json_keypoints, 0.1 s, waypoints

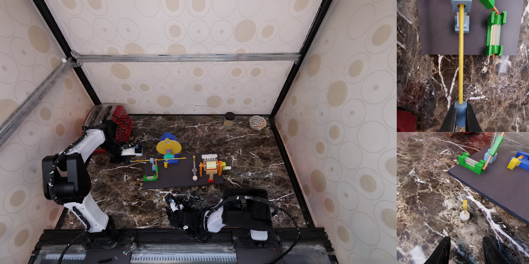R 133 67 39, 61 61 -50, 71 -71 0, 38. L 327 290 108, 2 -25 -97, -100 -7 0, 12. Camera -127 -56 885, 64 -1 -77, -1 -100 0
{"right": {"points": [60.0, -6.4, 99.0, 113.0, 87.1, 38.5, 153.7, 46.5, 38.8]}, "left": {"points": [325.1, 320.6, 224.1, 310.9, 289.0, 108.1, 343.1, 291.3, 108.0]}}

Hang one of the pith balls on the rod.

{"right": {"points": [60.1, -5.6, 97.4, 111.4, 89.2, 37.0, 153.5, 48.0, 36.8]}, "left": {"points": [325.1, 321.5, 224.4, 317.1, 290.0, 108.4, 337.1, 291.5, 108.4]}}
